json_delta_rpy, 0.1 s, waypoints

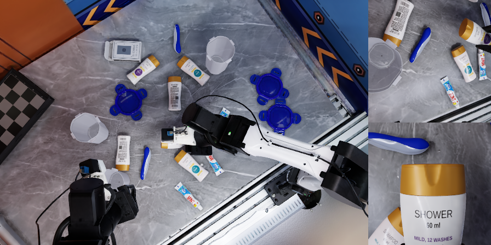R 281 -81 85, 23 47 -85, 85 -52 -6, 36. L 247 115 255, 21 -33 -92, -22 -93 29, 46. Camera 216 -34 1023, 12 -8 -99, -56 -83 0

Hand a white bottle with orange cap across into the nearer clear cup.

{"right": {"position": {"x": -27.9, "y": 16.3, "z": 40.1}, "rotation": {"roll": 11.4, "pitch": -8.5, "yaw": 3.6}, "grip": 0.00}, "left": {"position": {"x": -13.6, "y": -36.9, "z": 3.4}, "rotation": {"roll": -8.5, "pitch": 3.7, "yaw": -3.0}, "grip": 0.49}}
